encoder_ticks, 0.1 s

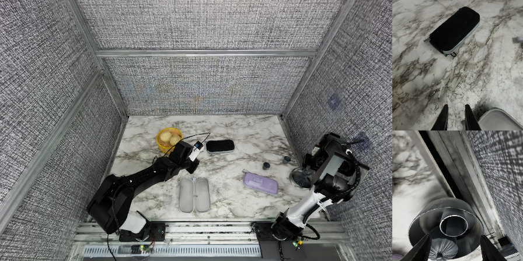R joints -39 108 79 -58 5 -9, 271 -535 81, -1 -10 -100, -49 -87 9, 58. L joints -35 84 47 -8 7 7, 309 62 125, 50 -50 -71, -71 -70 0, 20. Camera -125 60 905, 63 0 -77, 0 -100 -1
1610,3272,2944,1390,2100,1944,58,1648,3006,2584,1954,2127,2129,20

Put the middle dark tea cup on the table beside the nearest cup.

1610,3279,2925,1416,2099,1941,59,1648,3006,2584,1954,2127,2129,20
